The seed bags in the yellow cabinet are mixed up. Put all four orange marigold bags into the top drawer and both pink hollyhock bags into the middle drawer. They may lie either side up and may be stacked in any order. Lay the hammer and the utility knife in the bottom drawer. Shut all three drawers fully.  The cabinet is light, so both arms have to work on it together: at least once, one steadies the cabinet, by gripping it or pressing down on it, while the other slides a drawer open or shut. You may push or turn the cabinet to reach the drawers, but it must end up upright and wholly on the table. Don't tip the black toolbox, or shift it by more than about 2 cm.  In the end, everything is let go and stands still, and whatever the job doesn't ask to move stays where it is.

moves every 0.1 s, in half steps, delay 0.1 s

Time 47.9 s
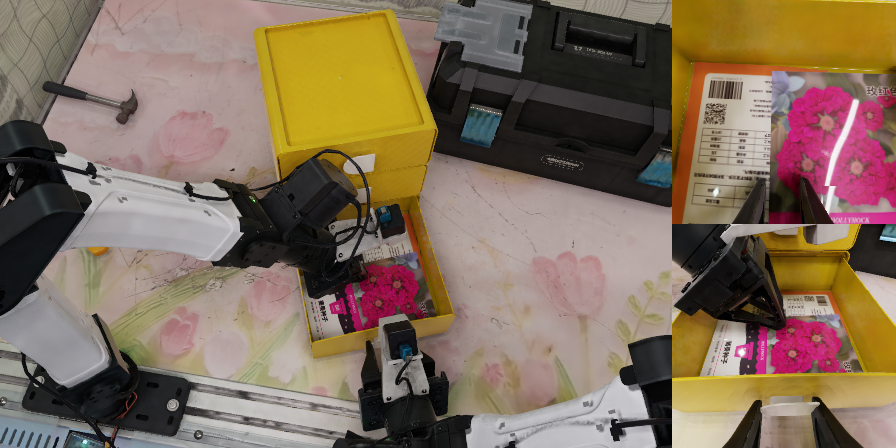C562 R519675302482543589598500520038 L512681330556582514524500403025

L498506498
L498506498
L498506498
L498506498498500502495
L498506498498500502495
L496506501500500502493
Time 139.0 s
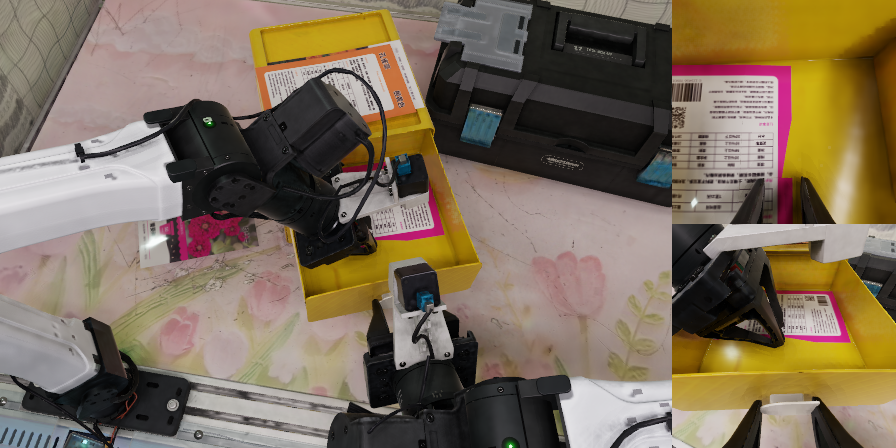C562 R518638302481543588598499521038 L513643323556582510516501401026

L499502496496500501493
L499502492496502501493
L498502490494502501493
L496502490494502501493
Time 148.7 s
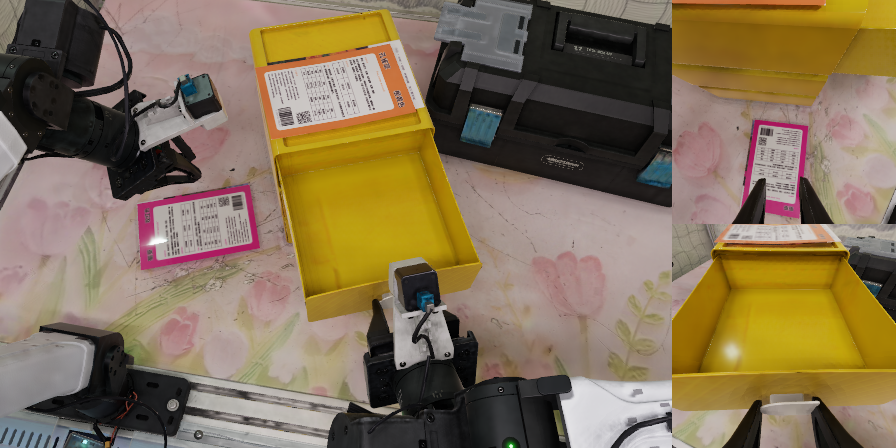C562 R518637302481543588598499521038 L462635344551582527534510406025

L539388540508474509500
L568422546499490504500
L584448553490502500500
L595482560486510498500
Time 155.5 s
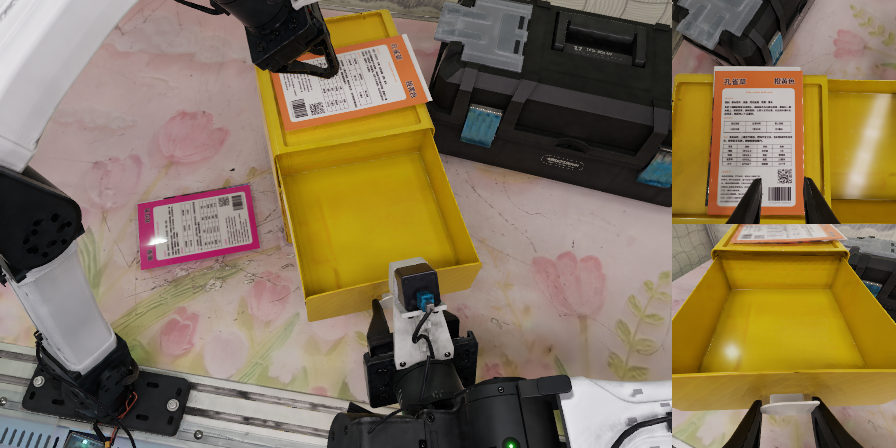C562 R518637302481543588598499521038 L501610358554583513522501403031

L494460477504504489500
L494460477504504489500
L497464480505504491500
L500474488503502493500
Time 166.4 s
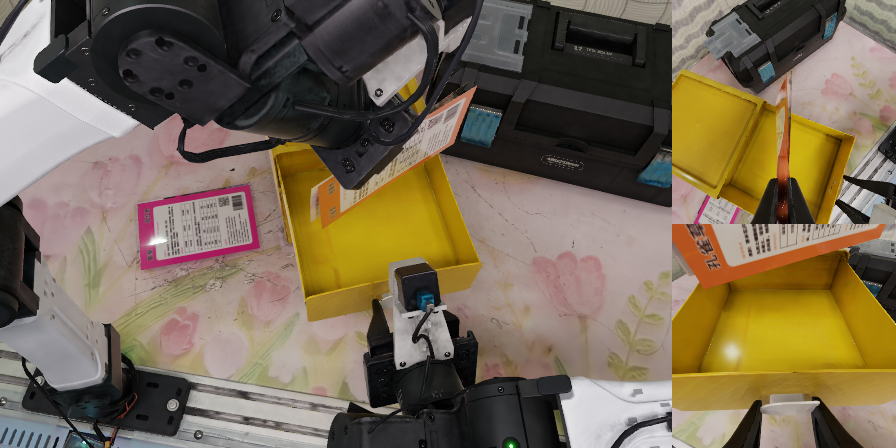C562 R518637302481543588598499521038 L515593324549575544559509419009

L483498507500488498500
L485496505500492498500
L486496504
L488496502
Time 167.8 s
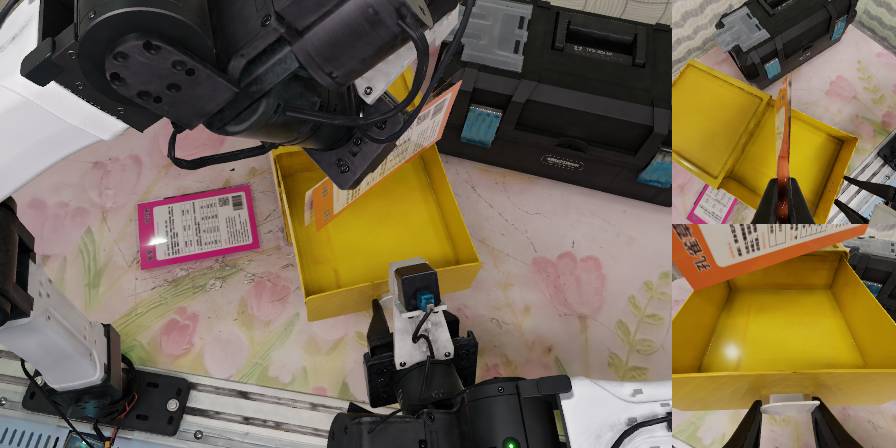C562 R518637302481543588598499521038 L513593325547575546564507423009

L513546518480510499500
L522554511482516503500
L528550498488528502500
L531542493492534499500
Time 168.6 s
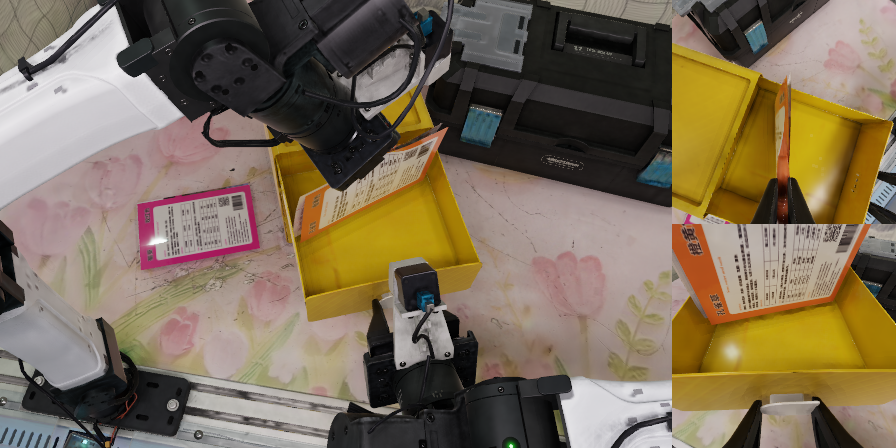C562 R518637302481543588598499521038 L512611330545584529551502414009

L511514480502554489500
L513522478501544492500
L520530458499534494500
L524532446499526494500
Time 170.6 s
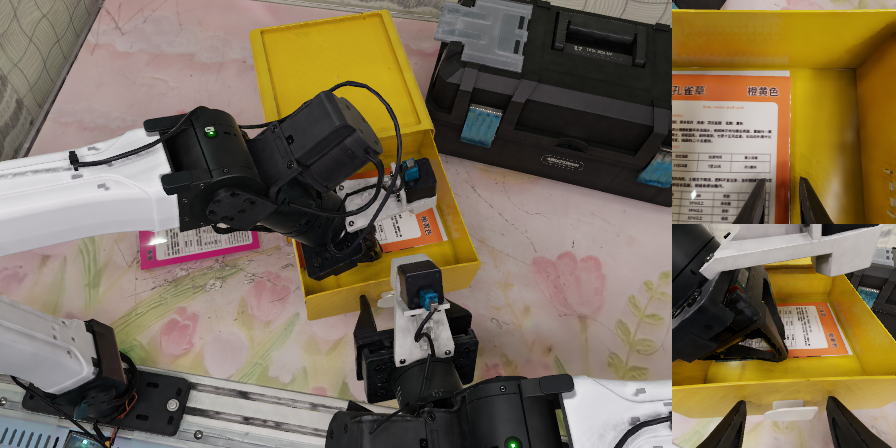C562 R518635303481539590598502520061 L514641319554583514522501403025

R505522493492496491500 L503498495
R505522493492496491500 L503498495
R503522495492496491500 L503500495
R503520495493496493500 L503500495
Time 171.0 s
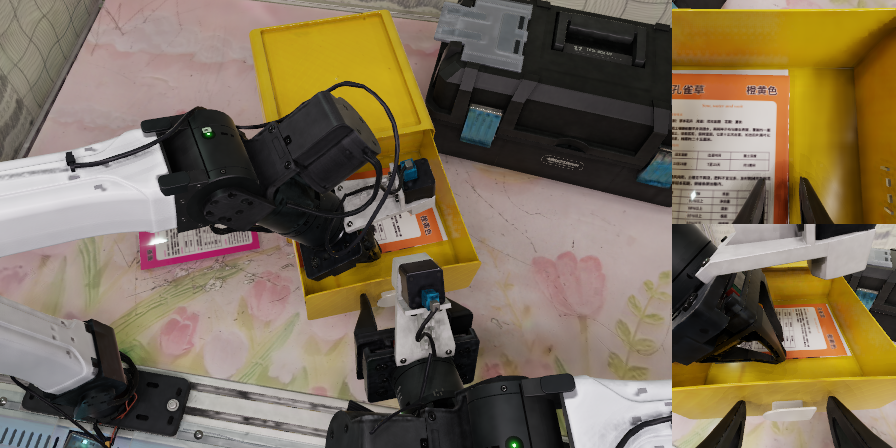C562 R518635303481539590598502519062 L514641319555583513522501402025

R503518495493498495500 L504500497
R503514495495498495500
R504512497
R502508500
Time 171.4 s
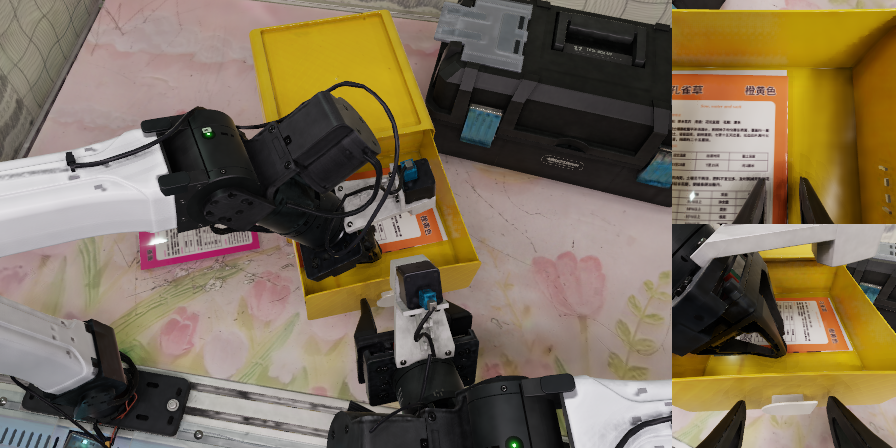C562 R518636302481542589598500521062 L514641319555583513522501402025

R502506500
hold
hold
hold
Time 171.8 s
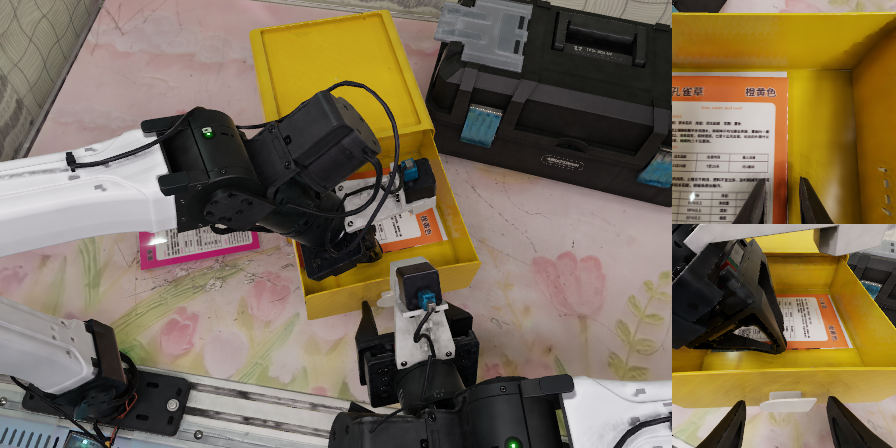C562 R519637302481543588598499521062 L514641319555582513522501402025

hold
L483482493497502507500
L464462488496502511500
L455428487495502509500
L453398487
L440404493506500499500
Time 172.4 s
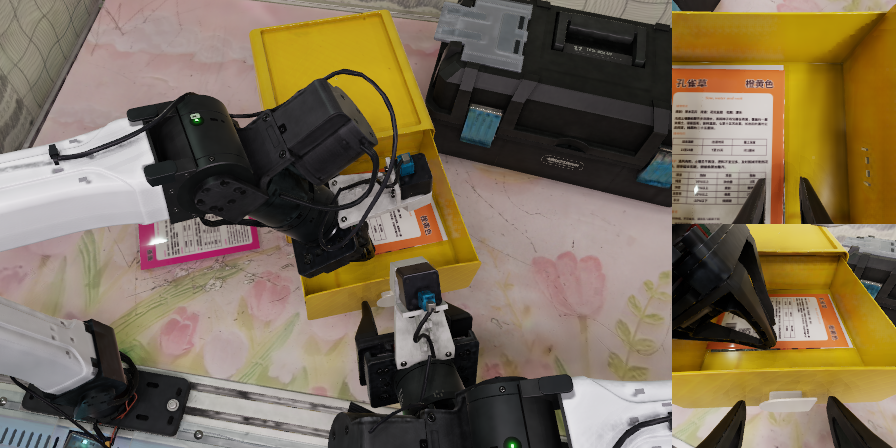C562 R519637302481543588598499521062 L511635318553584511521500402025

L425426500510498500500
R484492517502494502500 L395480505513496506500
R467486534502488502500 L382518509516496510500
R460480563503486504500 L372550511516496514500
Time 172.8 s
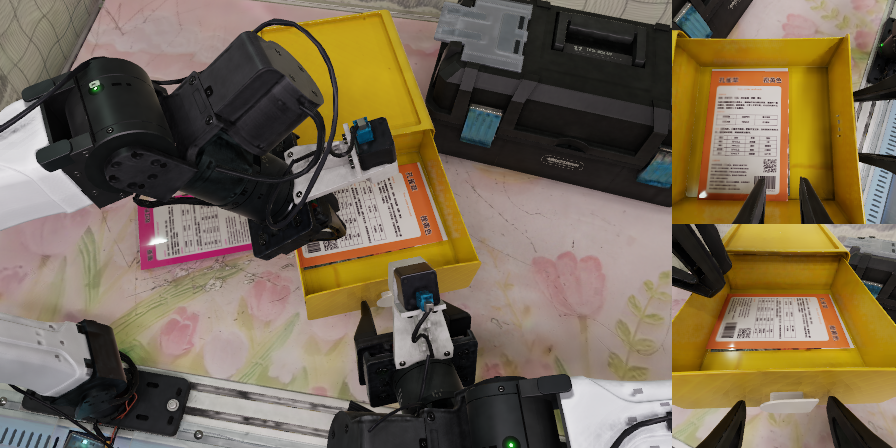C562 R518638303482543589598498521062 L501624318557580516522503403025

R451472585501486508500 L370562509515498516500
R450472601502486510500 L378558508516498514500
R447474610504486510500 L381556503514500512500
R445478612504486510500 L397548502511498508500
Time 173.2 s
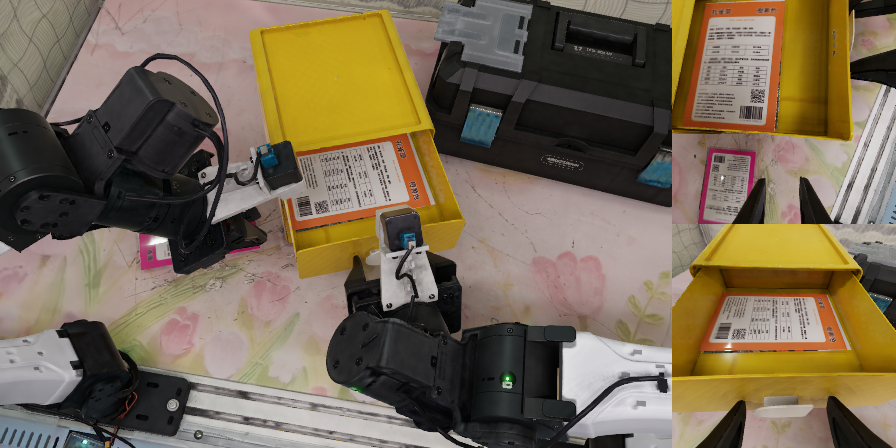C562 R516638318483544588598497520062 L480632320553581526528512405025

R446482614505488507500 L412542504507494507500
R446476606506488509500 L449526498503500506500
R445464598506488513500 L479518493499506506500
R451456585508490515500 L498508488497510505500
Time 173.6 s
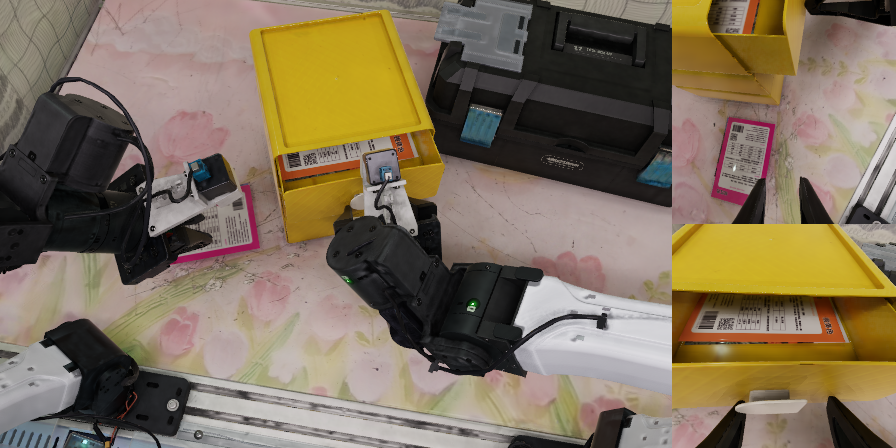C562 R514642335485547587598494520062 L467637322550579535535519408025

R458456578508494515500 L498508490497506505500
R464458552508494515500 L499508492497504505500
R467458532508494515500 L497508492497504505500
R472458517508494515500 L497506492497504505500
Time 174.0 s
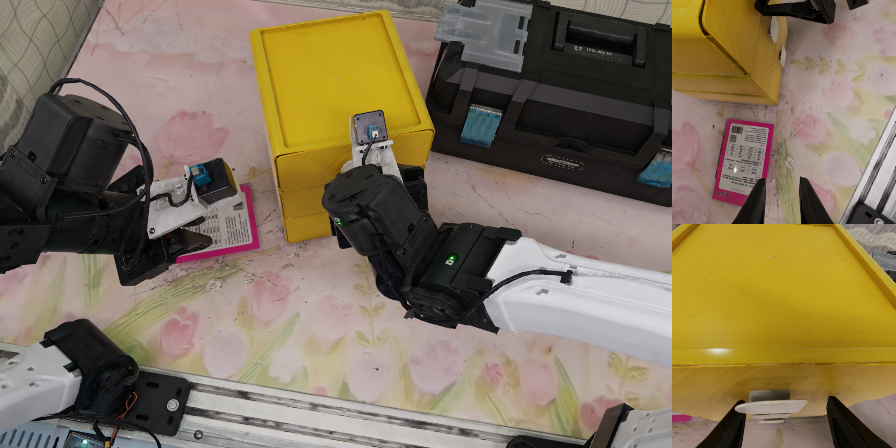C562 R512642345486547587598494519062 L467637321550580534532519407025

R472458513508494515500 L497506494
R474458512508494515500 L499504496
R474460512508494513500
R478464512508496513500
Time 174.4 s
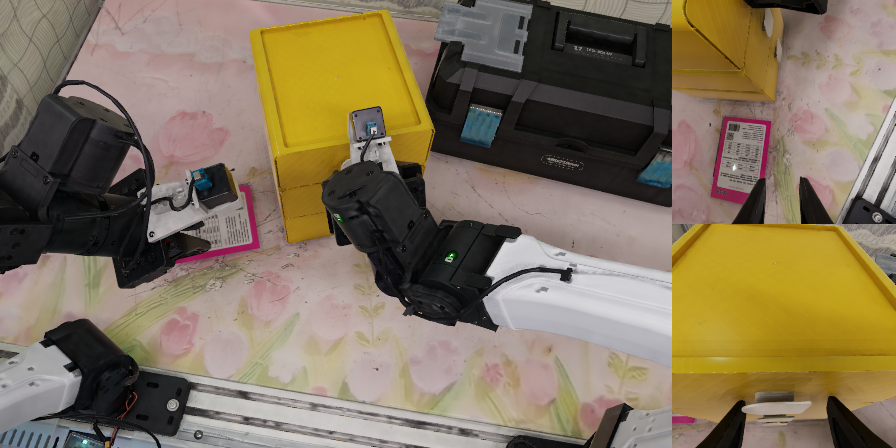C562 R511641345484547587598495521062 L467638320549581532531519407025

R482470511508496511500
R485472510508498509500
R487474508508498509500
R487474508508498509500
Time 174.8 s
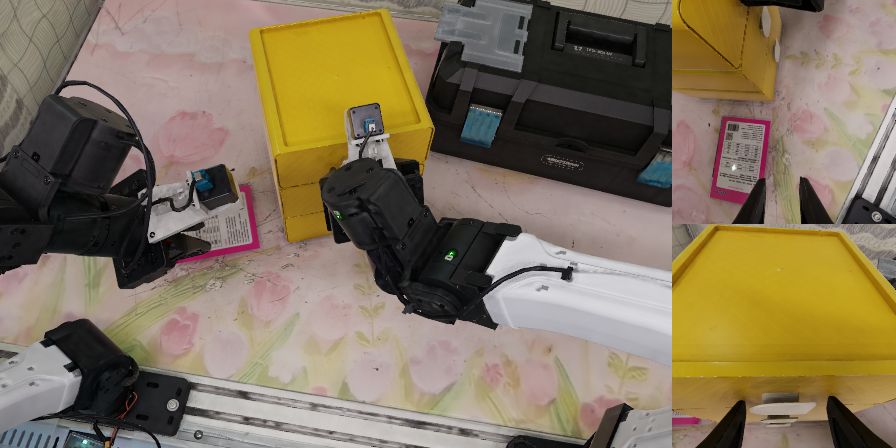C562 R510640346483546587598496521062 L467638320549581532531519407025

R487476508506498509500
R491480508505500507500
R495486505503500506500
R498494502
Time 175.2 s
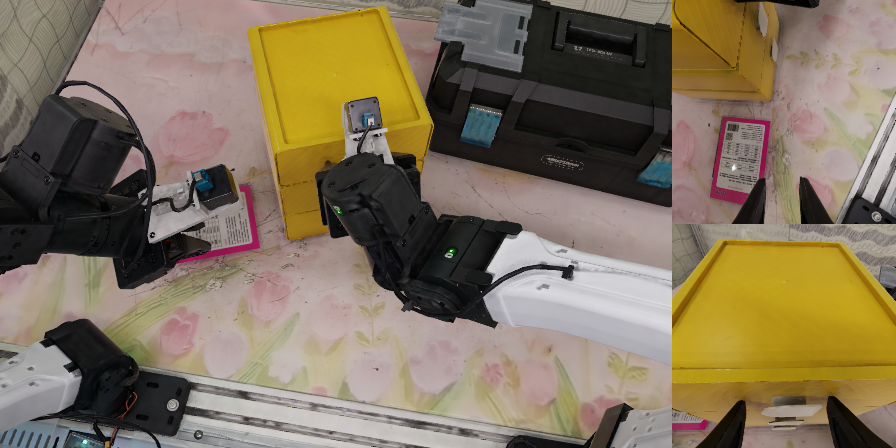C562 R508637346480544588597498522062 L467638320549581532530519407025

hold
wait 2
R510504484
R519510469
R514532473503502506500
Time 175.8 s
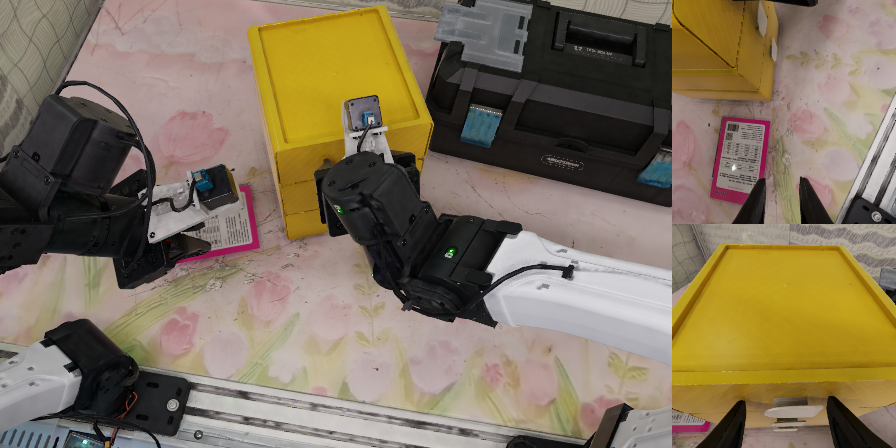C562 R508637347480543588597499523062 L467638320549581532530519407025

R513556480505502507500
R514594484
R514618484497502492500
R516614489492502485500
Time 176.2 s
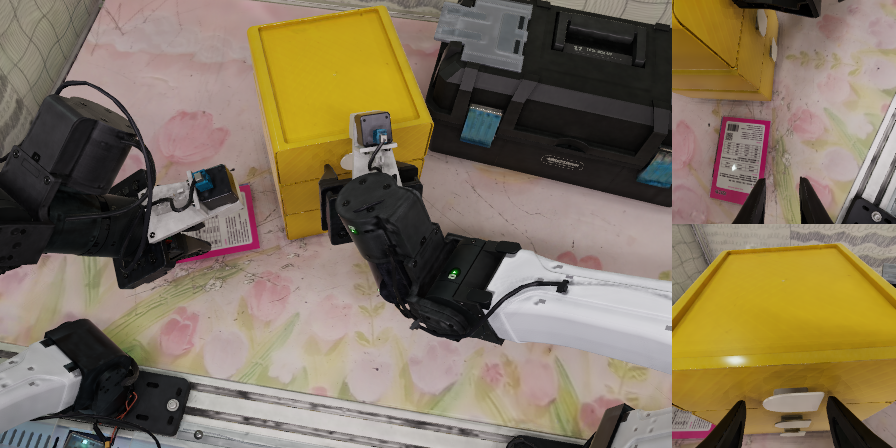C562 R508641346477537590597506523062 L467638320549581532530519407025

R519596493489502484500
R519562493492502485500
R520550489492502487500
R522548486492502485500
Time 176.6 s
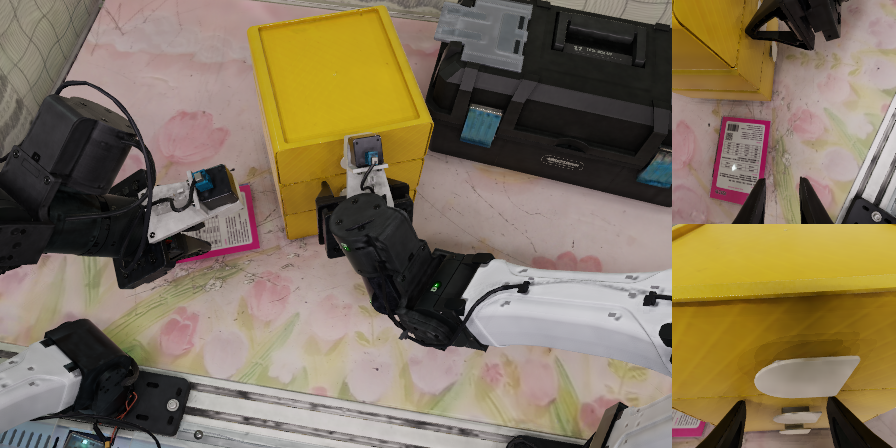C562 R507650346477538590597505523062 L467638320549581532530519407025

R522548486492502485500
R522548486492502485500
R522548484490502485500
R522544484490502485500
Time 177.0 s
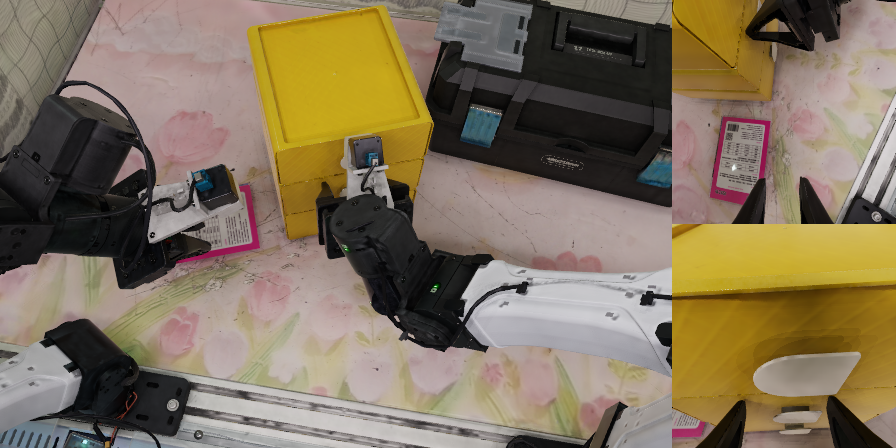C562 R507651346477538590597505523062 L467638320549581532530518407025

R518532489492500487500
R515520492494500491500
R509512494497502492500
R506504497
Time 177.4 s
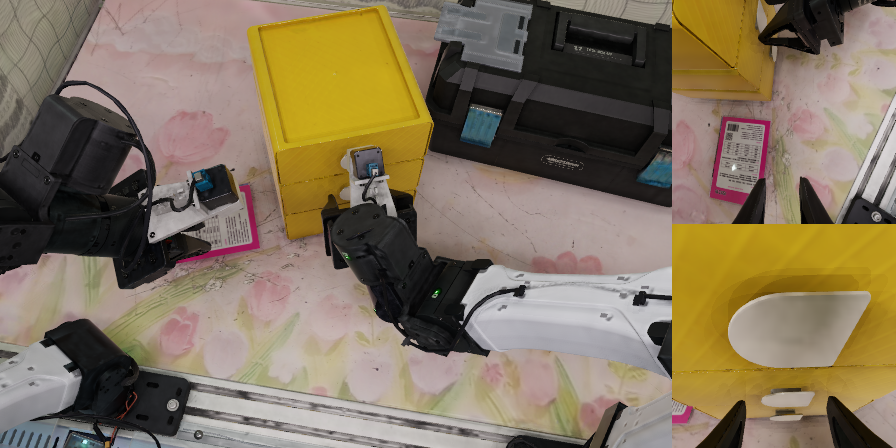C562 R509655345479542588597500523062 L467638320549581532530518407025

hold
R500496500
R498494500
R498494500
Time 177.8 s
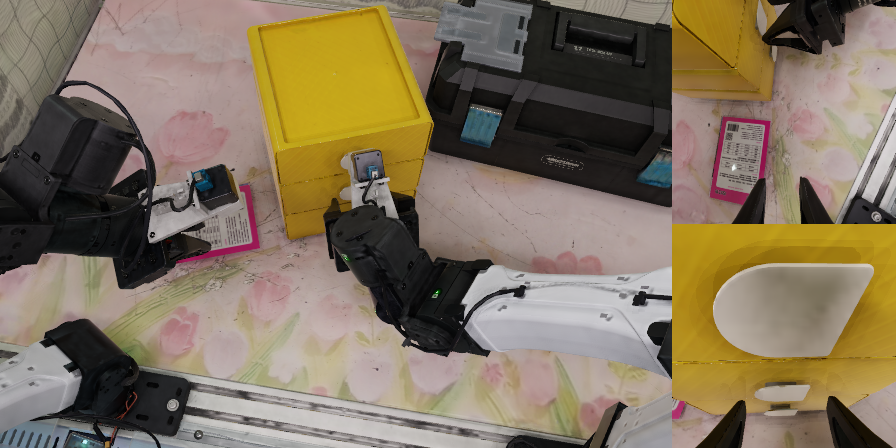C562 R510656345481543588598498522062 L467638320549581532530518407025

R498494502
R498494502
R496494503
R496494501
R496494501
R496494503
R498494502
R498494502
R496494501
R496494501
R498496500
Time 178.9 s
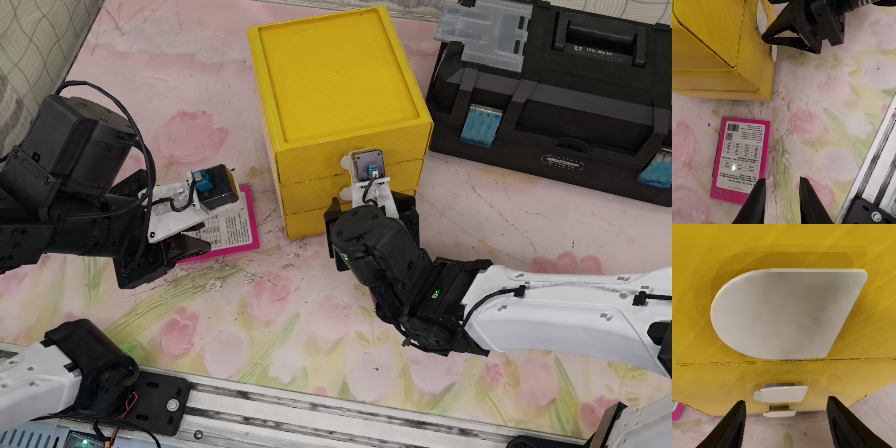C562 R511656345481543588598498521062 L467638320549581532530518407025

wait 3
R497500505
R493498509
R492498513500498502495
R488502516500498500495
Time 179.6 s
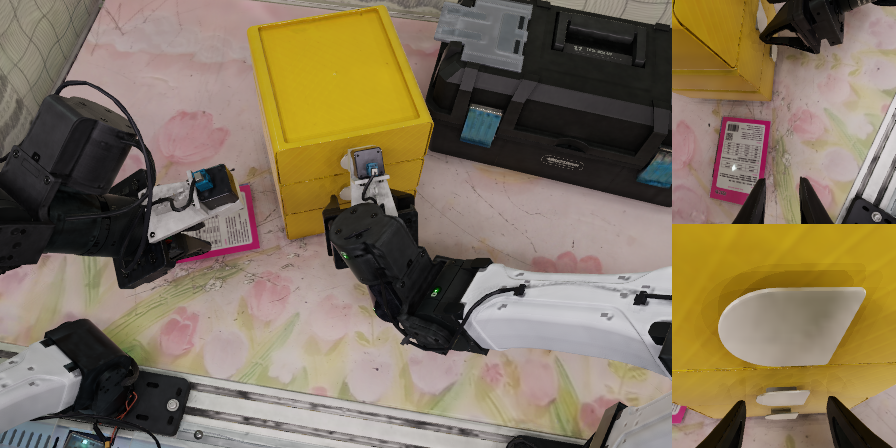C562 R510655345481542589598499521061 L467638320549581532531518407025

R490510516498498498494
R488512516
R489510510498496498471
R493510509498496498472
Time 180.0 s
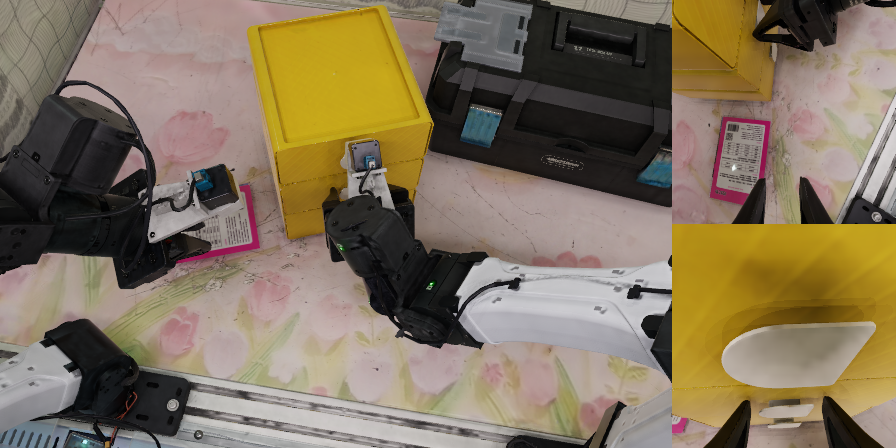C562 R509654347481542589598500521048 L467638320549581532531518407025

R497510509498498498485
R497508509498498498489
R497508509500498498489
R497508507498498498489
R497508507
R497508507
R497508507
R497508507
R497508507
R497508507
R497508507
R506510485
R514510463498502498490
R521512442
R530514424
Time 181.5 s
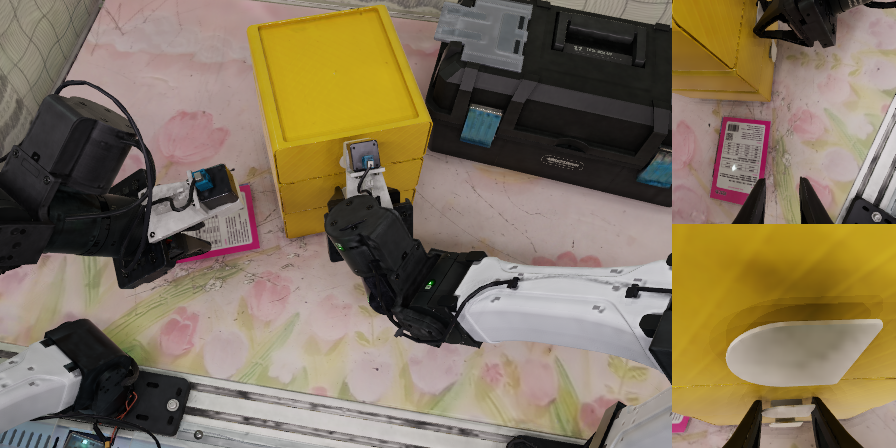C562 R509654347481542589598500521038 L467638320549581532531519407025

R531514418
R532514420497504496490
R532516422497504496490
R534516420497506496490
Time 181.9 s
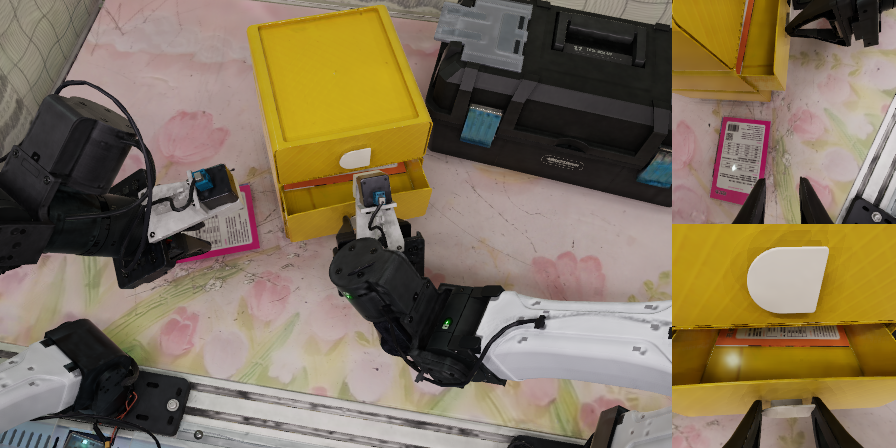C562 R511654336481542589598500521038 L467638320549581532531519407025

R536516419497504496490 L532496507495496495500
R538518421497504496490 L563494512492494491500
R538518423499504496490 L601496512488500488500
R538518423499504496490 L621498511486500488500
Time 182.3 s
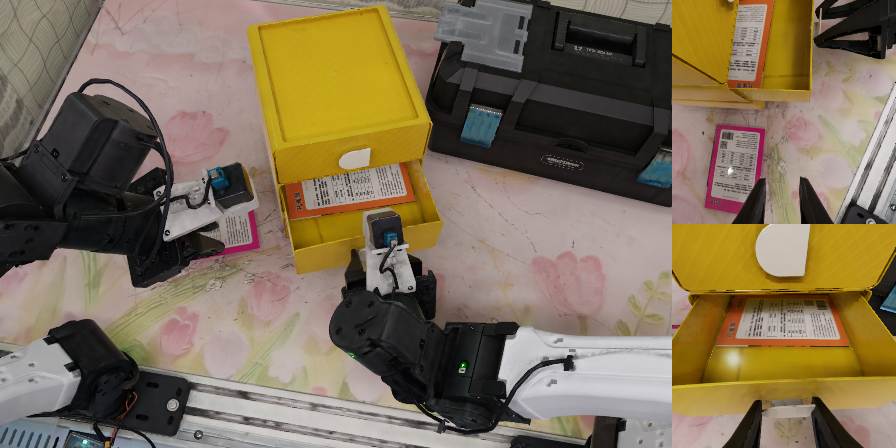C562 R514654323481542589598500521038 L473638320551581528528515405025

R540518423497506496490 L629498510484502488500
R540518425497506496490 L633494507484504486500
R531516426497502496490 L611496508486502490500
R521514428498498498490 L592496503489504492500
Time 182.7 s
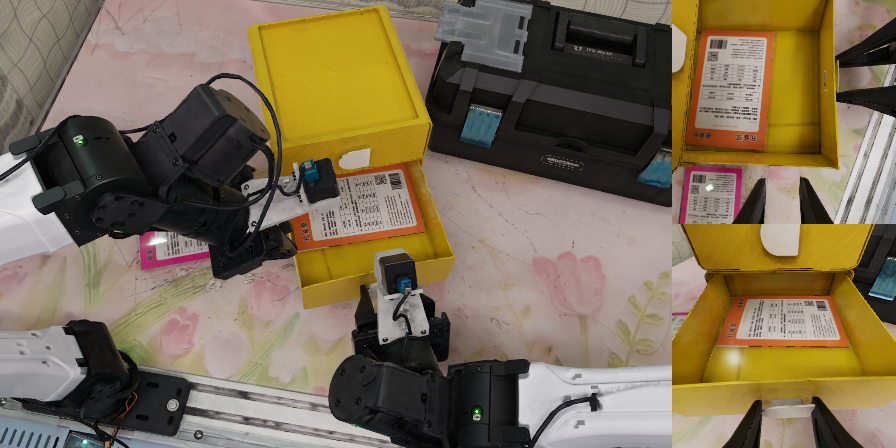C562 R516654313481541589598500521038 L490641320552584518524506403025

R516512449 L557494499493504493500
R511512470 L528494498495502493500
R508512485495498497490 L509494494497500494500
R506512489495498497490 L503496495
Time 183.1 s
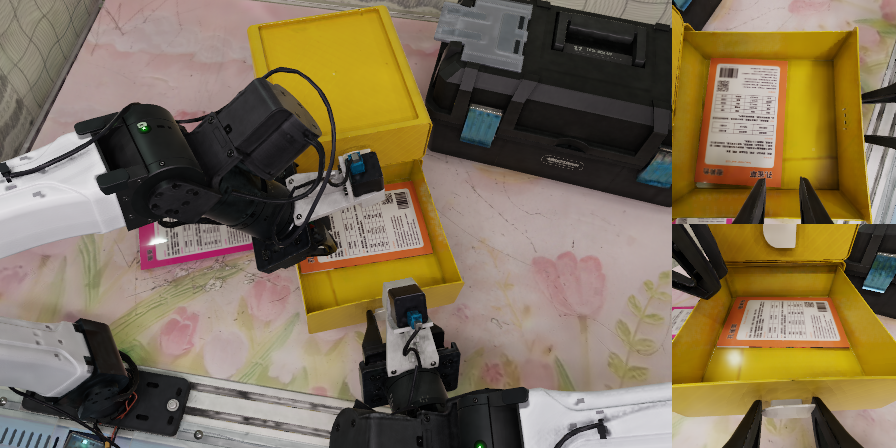C562 R518654305481540590598501521038 L502641321554583514522502403025

R507512491495498497490 L501496496
R507512491495498497490 L501496496
R505512491495498497490 L499498494
R505512493495498497490 L499498496
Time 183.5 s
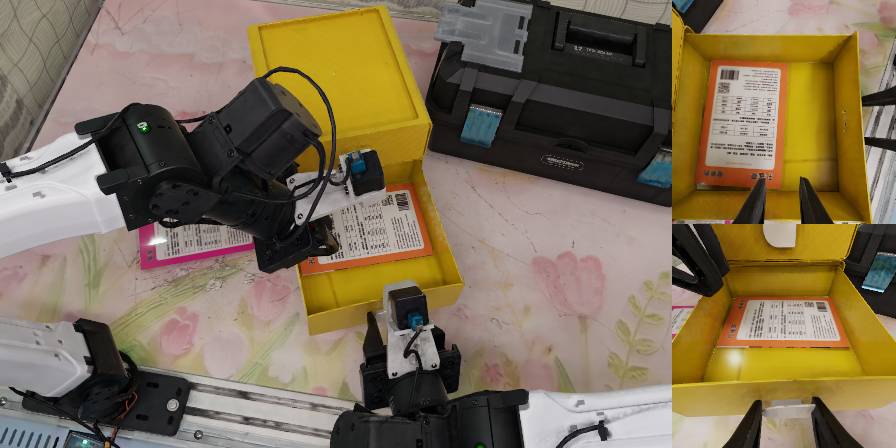C562 R518654305481540590598501521038 L502641321554583513522501403025

R505512495
R504512497
R504512497
R504512497
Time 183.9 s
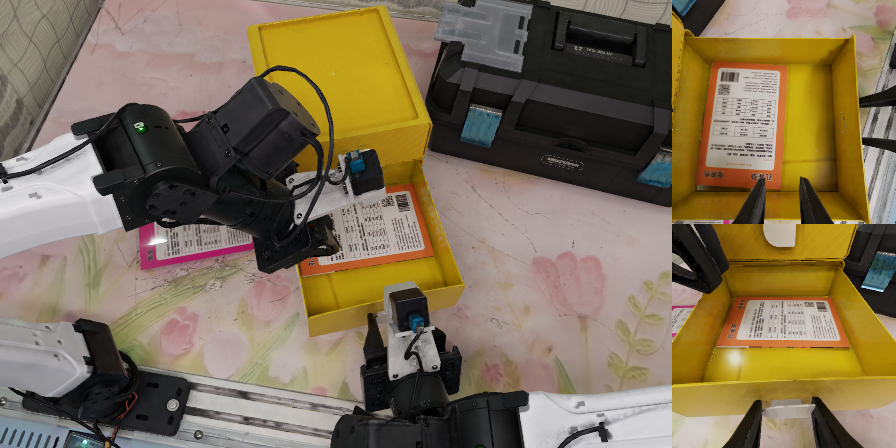C562 R518654304481540590598501521038 L502640321555582513522500402025

R504510497
R504510497 L498504500
R504512497
R504510497
R504510497
R504512497
R504510497
R504510497
R504510497
R504510497
R504512497
R504512497
R504510497 L524518510502504498500
R504510497 L548536523505510493500
R504512497 L559560529503510495506
R504510497 L561576529502510498506
R504510497 L546564523502508498500
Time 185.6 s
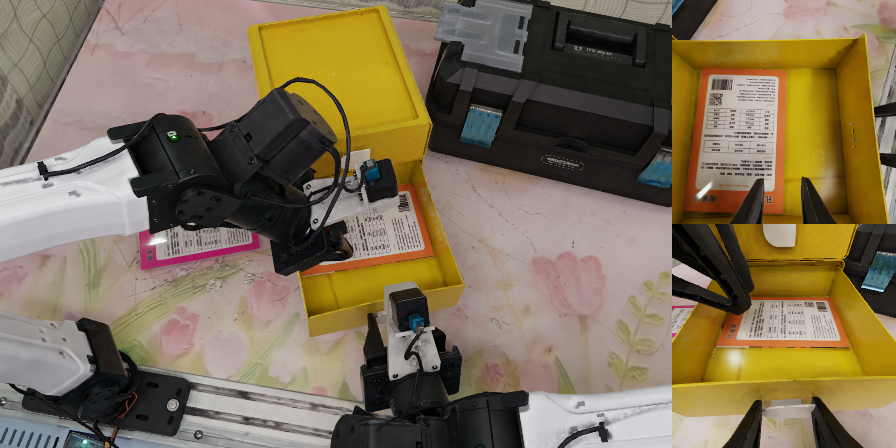C562 R518654304481540590598501521038 L507647322556582511519500402029

R504510497 L533548519504504497500
R504510497 L527534514503502495500
R504512497 L524534512
R504510497 L517542507500502500500
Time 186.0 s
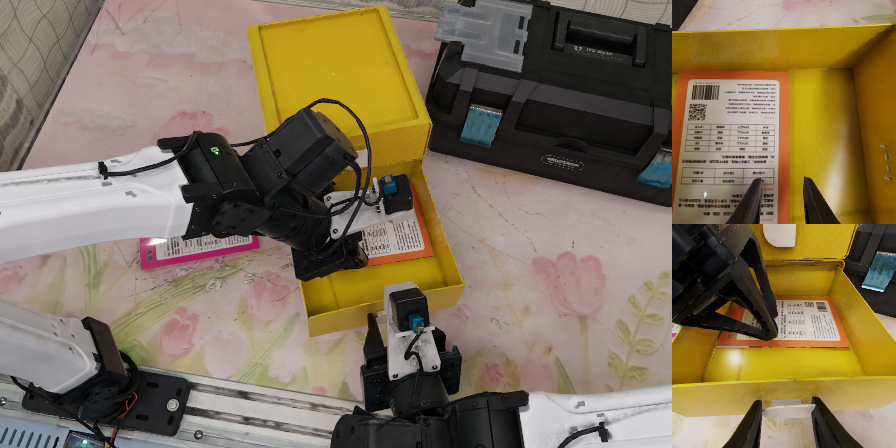C562 R518654304481540590598501521038 L511655324556582510518500402031

R504510497 L512550502499502504500
R504512497 L508536501
R504512497 L506522501
R504510497 L507510503
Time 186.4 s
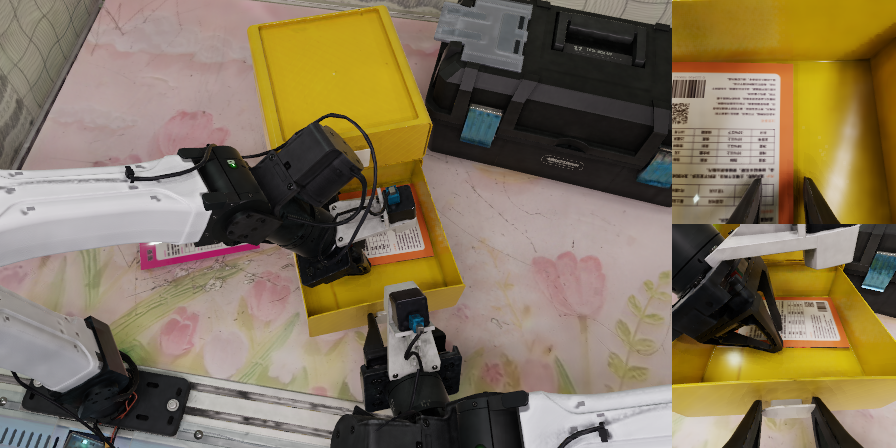C562 R518654304481540590598501521038 L512661325555583510518500402031

R504510497 L505508503
R504510497 L502510502
R504512497 L500510500
R504510497 L500510500
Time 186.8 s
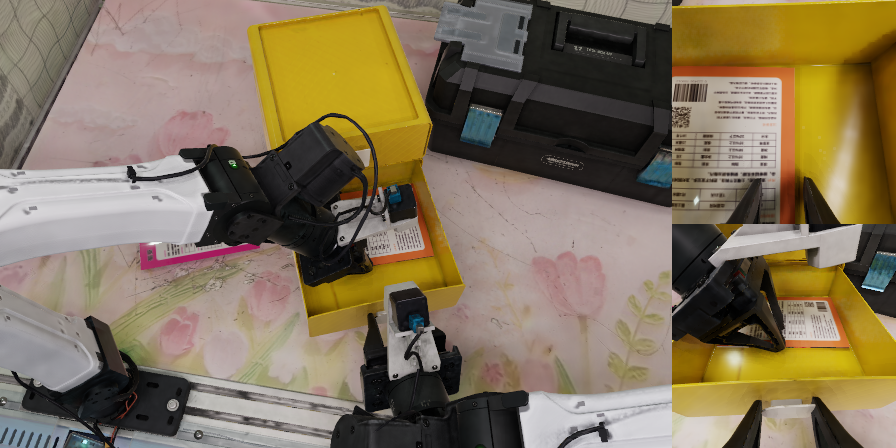C562 R518654304481540590598501521038 L513661325556582510518500402031

R504510497 L500506500
R504510497 L500506500
R504510497 L500504500
R504510497 L500504500
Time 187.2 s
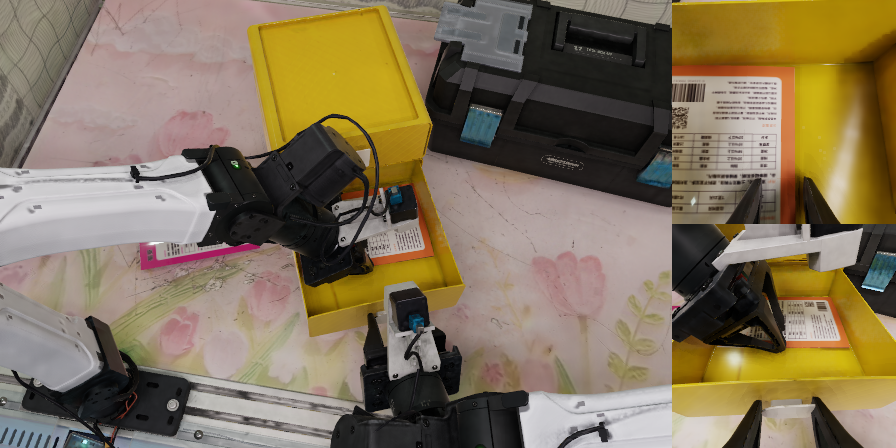C562 R518654304481540590598501521038 L513662325556582510517500401031

R504510497
R504510497
R504512497
R504510497 L498502498500500500495
R504510497 L498502498500500500495
R504510497 L498504498498500502493
R504510497 L496504499498500502493
R504510497 L495504497498500502493
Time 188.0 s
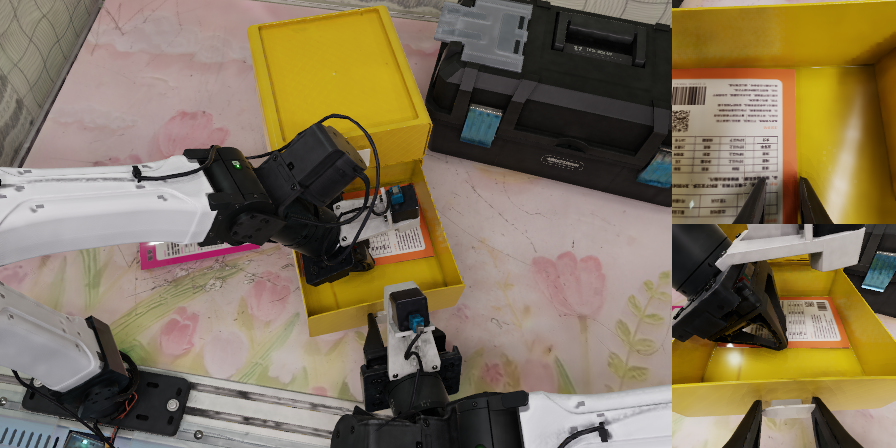C562 R518654304481540590598501521038 L514662325556582511517501401023

R504510497 L495504495498500502493
R504510497 L493504495498500502493
R504510497 L493504497498500502493
R504508497 L494504501500498502494
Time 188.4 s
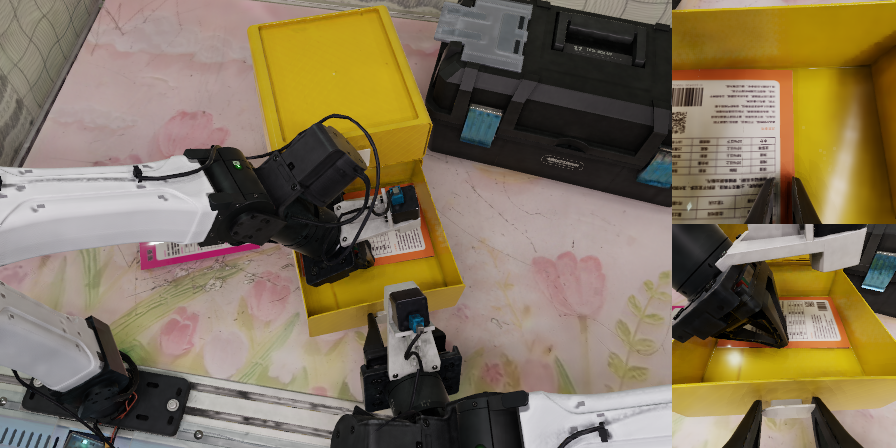C562 R518654304481540590598501521038 L514662325557582509516500401014

R504508497 L494504503501498504495
R504508497 L494502503502498502495
R502508498 L496502503502498502495
R502508498 L496500503500498502495
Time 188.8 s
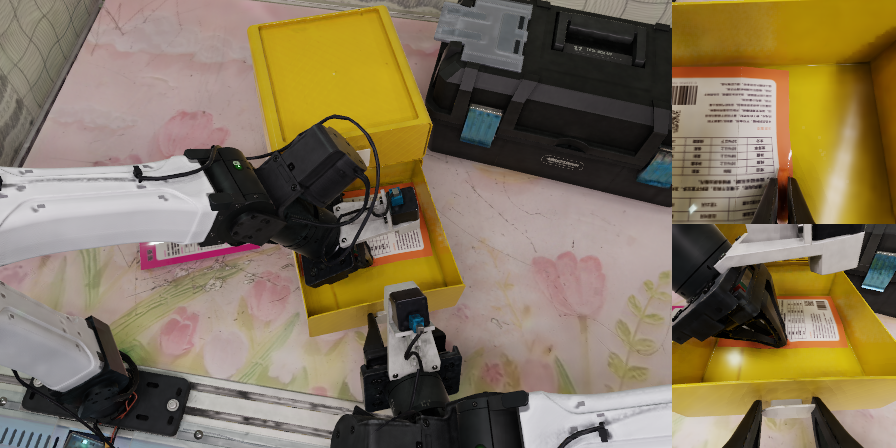C562 R518654304481540590598501521038 L513662325556582509516499401009

R502508498 L496500503500500502506
R502508498
R502508498
R504508497
